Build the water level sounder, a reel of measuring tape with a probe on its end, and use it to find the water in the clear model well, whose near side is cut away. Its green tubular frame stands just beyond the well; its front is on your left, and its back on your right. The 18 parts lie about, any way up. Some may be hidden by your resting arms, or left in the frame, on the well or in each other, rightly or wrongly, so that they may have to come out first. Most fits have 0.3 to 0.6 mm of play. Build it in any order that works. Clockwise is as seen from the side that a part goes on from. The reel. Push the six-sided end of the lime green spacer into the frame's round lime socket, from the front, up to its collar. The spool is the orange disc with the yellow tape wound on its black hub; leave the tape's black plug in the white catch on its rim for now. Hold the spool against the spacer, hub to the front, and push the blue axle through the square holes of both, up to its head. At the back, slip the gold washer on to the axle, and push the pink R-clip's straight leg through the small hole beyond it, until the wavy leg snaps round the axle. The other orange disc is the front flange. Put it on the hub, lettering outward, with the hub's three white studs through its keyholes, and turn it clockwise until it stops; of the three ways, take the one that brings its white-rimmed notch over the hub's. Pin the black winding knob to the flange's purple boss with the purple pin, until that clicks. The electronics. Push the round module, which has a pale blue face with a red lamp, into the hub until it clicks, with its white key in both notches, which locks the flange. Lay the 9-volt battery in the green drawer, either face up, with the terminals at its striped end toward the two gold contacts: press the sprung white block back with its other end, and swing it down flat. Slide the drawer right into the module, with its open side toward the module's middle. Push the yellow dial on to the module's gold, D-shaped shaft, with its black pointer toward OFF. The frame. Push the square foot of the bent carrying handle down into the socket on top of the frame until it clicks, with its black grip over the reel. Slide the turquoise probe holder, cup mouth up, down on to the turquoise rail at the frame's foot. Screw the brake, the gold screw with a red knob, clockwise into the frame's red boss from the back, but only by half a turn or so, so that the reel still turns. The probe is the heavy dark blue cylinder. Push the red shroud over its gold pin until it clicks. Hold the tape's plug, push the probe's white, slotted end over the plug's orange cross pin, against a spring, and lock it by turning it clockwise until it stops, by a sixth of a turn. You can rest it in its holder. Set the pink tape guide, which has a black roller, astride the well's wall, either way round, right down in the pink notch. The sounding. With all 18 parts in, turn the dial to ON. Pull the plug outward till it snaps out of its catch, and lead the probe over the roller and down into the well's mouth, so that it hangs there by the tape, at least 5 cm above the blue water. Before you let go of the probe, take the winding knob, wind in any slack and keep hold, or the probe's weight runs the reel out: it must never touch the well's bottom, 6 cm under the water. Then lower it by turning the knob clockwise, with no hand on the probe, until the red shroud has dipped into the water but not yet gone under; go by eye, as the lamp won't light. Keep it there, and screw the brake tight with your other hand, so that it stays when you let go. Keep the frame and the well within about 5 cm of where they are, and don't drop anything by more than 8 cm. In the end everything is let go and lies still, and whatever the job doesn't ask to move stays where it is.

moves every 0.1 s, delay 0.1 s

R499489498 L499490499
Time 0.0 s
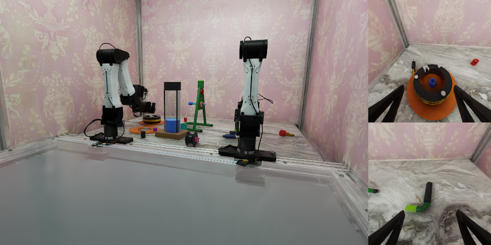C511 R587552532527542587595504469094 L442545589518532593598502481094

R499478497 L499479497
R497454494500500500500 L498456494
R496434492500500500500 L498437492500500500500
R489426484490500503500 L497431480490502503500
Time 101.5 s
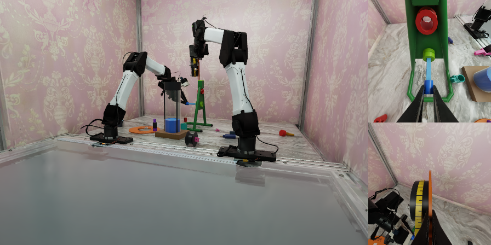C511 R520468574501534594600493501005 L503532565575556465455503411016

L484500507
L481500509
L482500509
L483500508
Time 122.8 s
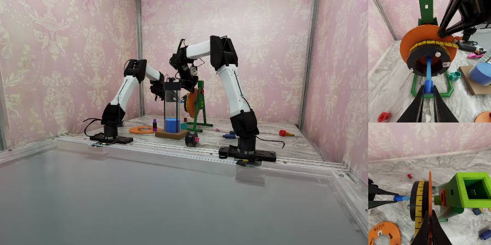C511 R512516554531569565589503455005 L493529572584534457453506412016

R504503497498500498496 L491512503491497502490
R503504498 L491511504493498502490
R503504498 L492511504493498502490
R502504498 L492511505494498502490
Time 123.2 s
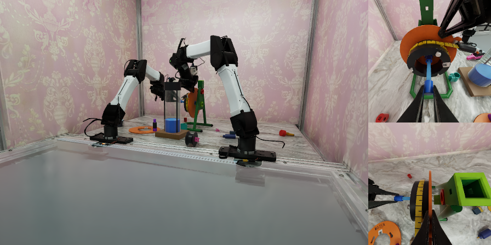C511 R512516554530570565589502455005 L493529572584532456453504412016

R502503498 L493509506497498502490
R502503499 L494507505
R502502499 L495506505
R502502499 L495507505503500501490
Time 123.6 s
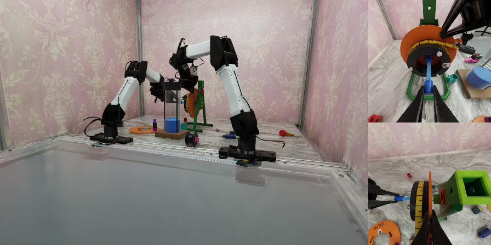C511 R512517554531570564590502455005 L493530571584530455454498411016

R502501499 L495507505503500501490
R502501499 L496507504503500501490
R502500498 L496506503503500501490
R502500499 L496506503503500501490
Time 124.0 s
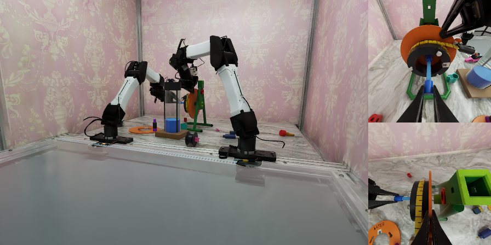C511 R512517554530570564590502455005 L493531571585530456454499411016

R502500499 L496505502
R502499499 L497504502
R502499499 L498503501502500501490
R501499499 L499502501
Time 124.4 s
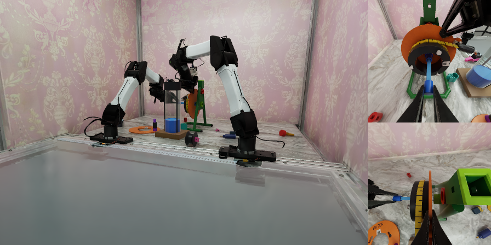C511 R512517554531570564590501456005 L492531572585530456454499411016

R501499499 L499501501501500502490
R501498499 L500501502
R501498500 L500501503
R501498500 L500501503500500502490
R501498500 L500502503
L500502503501500502490
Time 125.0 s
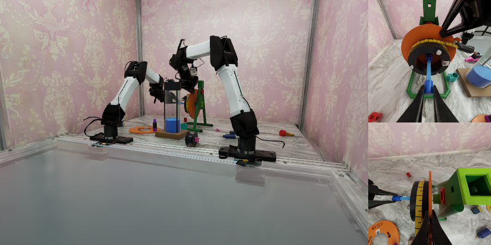C511 R512518553531570564590501456005 L492531572585530456454499411016

L499502502501500501490
L499502502
L500502502
L500502502
L499502502
L500502502
L500502502
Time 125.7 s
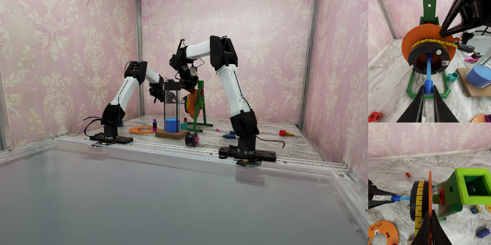C511 R513518553532570564590500456005 L492531572585530456454499411016

L499502502
L500502501
L500502501
L500502501
R499499500 L500502501
L500502501
L499502501
L503502498
L506502496501500499490
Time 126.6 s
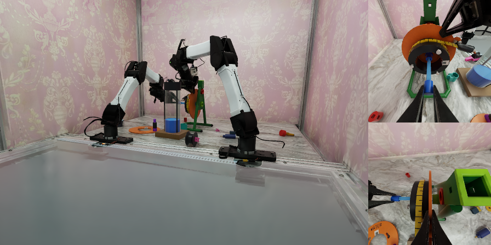C511 R513518553532570564589500455005 L492531572584531456454499411016

L506502495
L507501493
R497498500 L507499491502501500490
R497497500 L509498490503501499490
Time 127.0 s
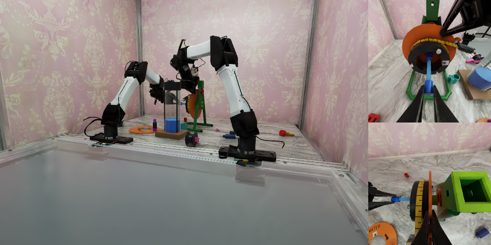C511 R514518554532571563589500454005 L493532572586528457456497410016

R497497500 L509497491
R497497500 L511497490502502499490
R497498500 L511496491502502499490
R498498500 L510496491503502499490
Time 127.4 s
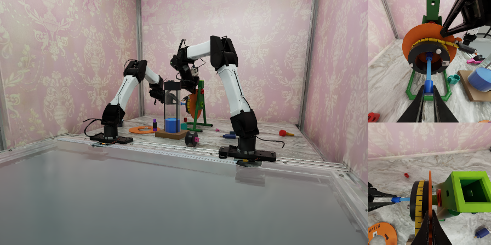C511 R514518554532571563589500454005 L493533571586528458457497410016

R498498500 L508496492503502499490
R498498500 L507495493503502499490
R498498500 L507495493503503499490
R498498500 L507495493503503499490
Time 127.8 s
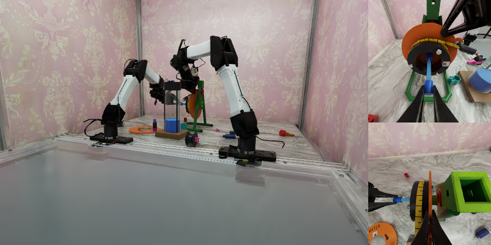C511 R514518554532571563589500454005 L494533571586528458457497410016

R498498500 L506495493503502499490
R498498500 L503495495
R498498501 L500496496
R499498501 L498497498
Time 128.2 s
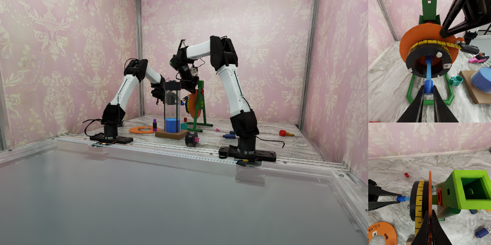C511 R514518553533570563589499455005 L496533570586529457455502411016

L498497498
L498497498
L498497499
L498497499
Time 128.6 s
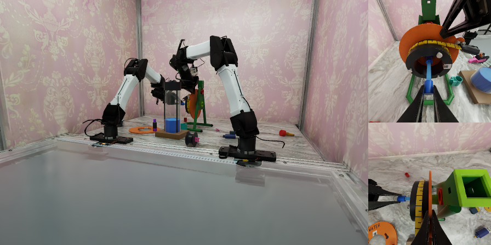C511 R513518553532570563589499455005 L496532570586529457455502411016

L498498499
L499498499
L499498499
L499499498
L500499499
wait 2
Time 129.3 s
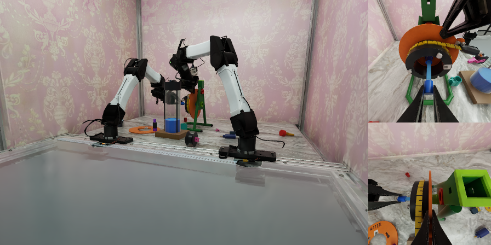C511 R513517553532570563590500456005 L496532569586529457455501411016

hold
L502499498500501501490
L505499497502501503490
L504499498502501503490
L504500498502501503490
L504500498
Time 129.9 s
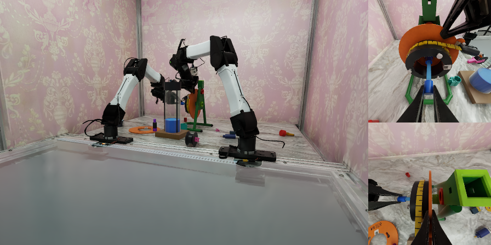C511 R513517553532571563590500456005 L496532569585530458456500410016

L504500498
L504500498
L504500498
L504501498
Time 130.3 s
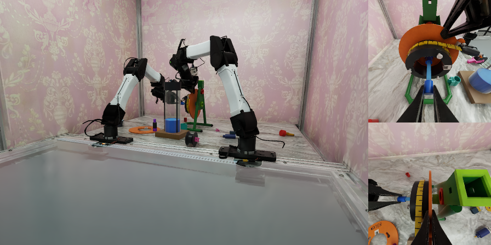C511 R513517553532571563590500456005 L496532569585531458456499410016

L504501498
L503501499
L502501499
L502501499
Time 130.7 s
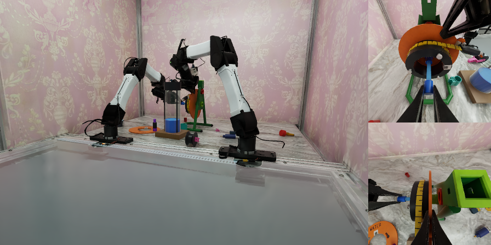C511 R513518553532571563589500455005 L496532569585532458455501411016

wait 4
L503500498499500500490
L505499496498500501490
L505499496497501501490
L504499497497501501490
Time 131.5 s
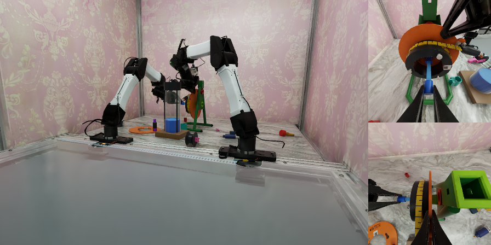C511 R514517553532571563589500455005 L497532569585532458456500410016

L504499497499501500490
L504500496500501498490
L504500497
L504500497500502499490
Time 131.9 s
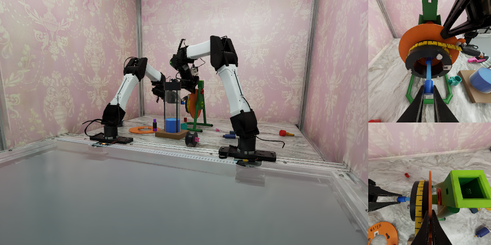C511 R514517553532571563589500454005 L497531569584533458455500411016

L504501497500502498490
L504501497499502497490
L504502497498501496490
L504503496498500496490
L503502495497498497490
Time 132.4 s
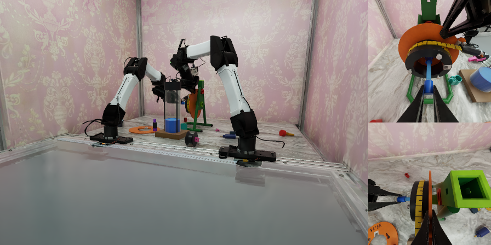C511 R514517553532571563589500454005 L497531569584534458455501411016

L503501495498497497490
L502499496499498500490
L503497497500499502490
L504497498500501503490
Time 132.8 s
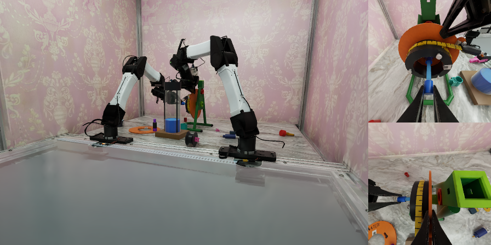C511 R514517553532571563590498456005 L497532569586532459457502410016

L504496499501503503490
L504497500500505502490
L505499501498505499490
R499502501 L504504499495504495490
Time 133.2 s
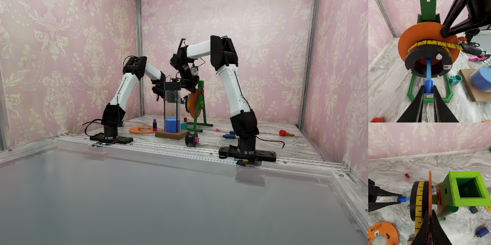C511 R514517553533570563589501454005 L497530570583537458454502411016

R499503501 L503506497494502493490
R498503501 L502506495494498493490
R498502501 L500505493493496494490
R498502501 L500502493495495497490
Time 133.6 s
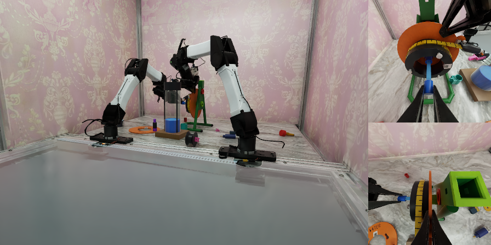C511 R514517553532570563589499455005 L497532569584532457453503412016

L500498495498495501490
R499500502502502501496 L501495497500497503490
R500500502502502501496 L501494498500499505490
R502501501 L500497500498501503490
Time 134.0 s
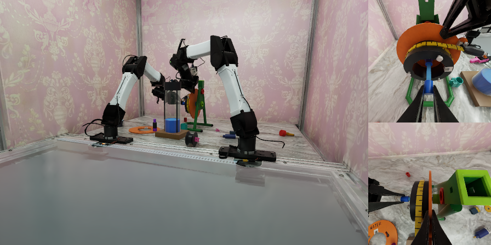C511 R513517553531571564590500457005 L498532568586532459456503410016

R504501500 L499499502497502500490
R505501499 L497501502495501499490
R505502498499502498496 L496503501493500498490
R505502498498501497496 L496503500493499498490
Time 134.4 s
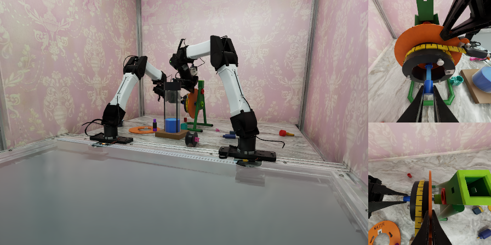C511 R512517554530570565590502456005 L499531568583536458454505412016

R505502498498501497496 L496503500493499498490
R505502498498501497496 L496503500492498498490
R504502498498501497496 L496503500492498498490
R504501498 L496502500493498498490
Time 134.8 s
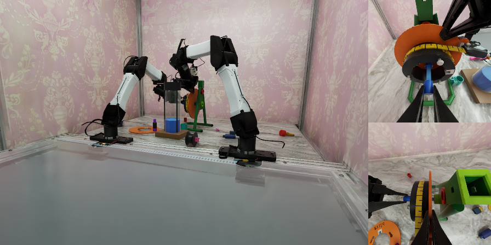C511 R512517554530570564589502455005 L499531568584535458453505412016

R503501498 L496501500494498499490
R503500498 L496500500495498500490
R502500498 L496500500496499500490
R502500498 L496499500497499500490
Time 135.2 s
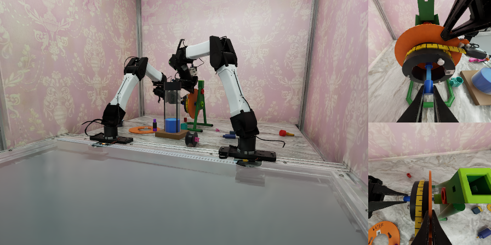C511 R512517554531570564589501455005 L499532568584533457454503411016

R502500498 L497499500
R503500498 L498499500
R503500498
R503500498
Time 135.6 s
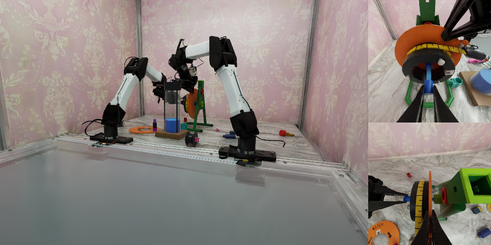C511 R512517554531570564590501455005 L498532568584532457454501411016

R503500498 L503499498
R503500498 L507500495500500501490
R503500498 L506500496
R503500499 L508499497503500502490
R502500499 L510498497506501502490
R502499500 L512498496508501502490
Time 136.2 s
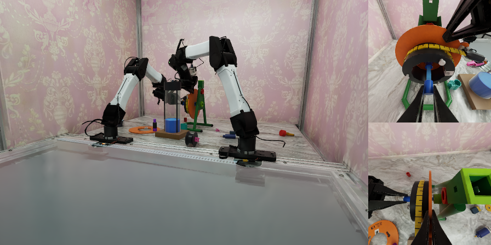C511 R512517553532570563590499456005 L499532567585529456456496410016

L514498496509502502490
L515498495509502502490
L517498495510502503490
R498500502 L514498495510502503490
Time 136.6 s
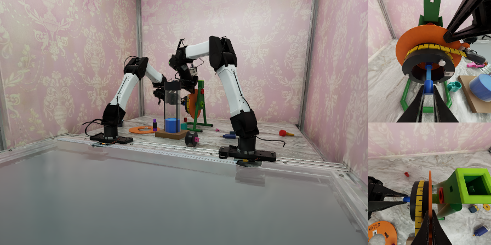C511 R513517553533570563589498455005 L500532567586528457456495410016

R498500502 L514498496510503503490
R497500502502499502496 L512498497510503503490
R496500502502499503496 L512498497510503503490
R496500502502499503496 L512498497510503503490
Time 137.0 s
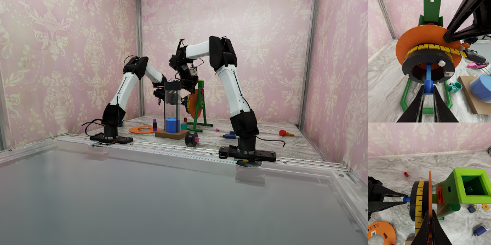C511 R513517553534570562589497455005 L501532566586528457457495410016

R496500502501499502496 L512498497510503503490
R496500502 L511498497509503503490
R496500502 L511498497509503502490
R496500502 L511498497509503502490
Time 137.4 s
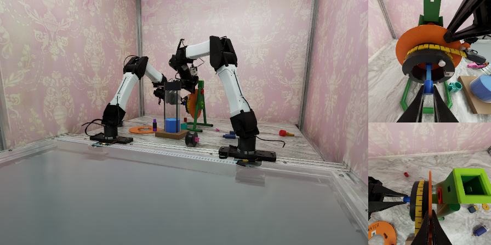C511 R513517553534570563589498455005 L501532566586529457457495410016

R496500502 L511498497509503502490
R497500502 L511498497509503502490
R497500502 L511498497509503502490
R497500502 L511498497509503502490
R497500502 L509498498508503503490
R497500502 L507498499507503505490
R497500502 L507498499507503505490
R497500502 L507499498505503504490
R497500502 L507500498506502501490
R497501502 L507501498508502500490
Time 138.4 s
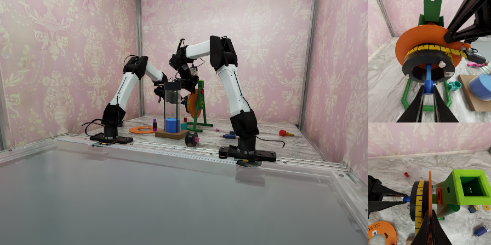C511 R514517553533570563589498455005 L501531566584533457456495410016

R497501502 L507501498508503500490
R497500501 L507500499508504500490
R497500502 L507501499507504500490
R497501501 L507501499506504499490
